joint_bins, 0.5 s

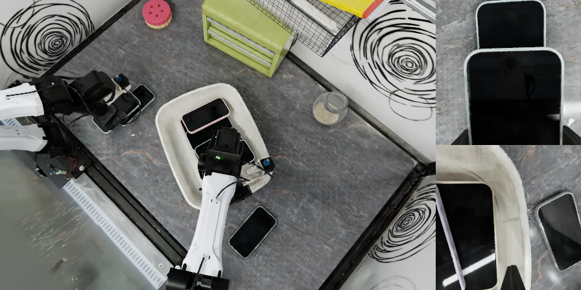R joints 32 99 76 -70 20 56, 282 -193 103, 13 -31 -94, -42 -88 23, 0. L joints -17 60 33 -46 -5 -17, 201 258 55, 30 -1 -95, -1 -100 0, 74. Camera 187 -200 902, 18 17 -97, 68 -73 0

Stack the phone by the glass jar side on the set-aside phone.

128 128 128 128 128 128 0 129 128 128 128 129 130 168
